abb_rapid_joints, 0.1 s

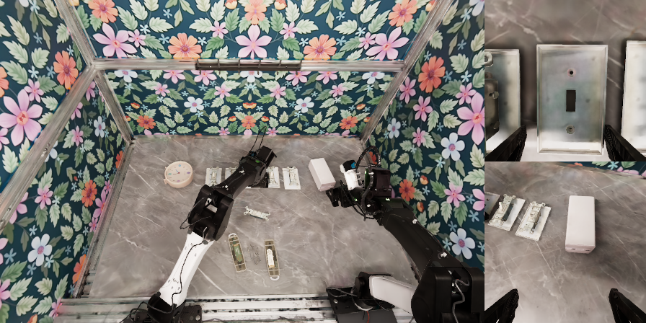R joints -6 67 41 -21 -12 -11, 326 -308 150, 68 12 -72, 17 -99 -1, 91. L joints -38 147 125 -50 -11 -30, 473 -10 19, 38 -1 -92, -9 -100 -3, 78. Camera -108 106 923, 61 -8 -79, -11 -99 2
T_ROB_R: MoveAbsJ [-6.4,66.9,41.5,-21.4,-11.7,-11.3], vmax, fine, tool0;
T_ROB_R: g_MoveTo 91.1;
T_ROB_L: MoveAbsJ [-38.4,146.6,125.4,-49.9,-11.5,-30.4], vmax, fine, tool0;
T_ROB_L: g_MoveTo 78.2;

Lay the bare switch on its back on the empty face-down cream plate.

T_ROB_R: g_MoveTo 91.5;
T_ROB_L: MoveAbsJ [-38.0,144.0,128.2,-51.8,-9.5,-26.3], vmax, fine, tool0;
T_ROB_L: g_MoveTo 79.1;
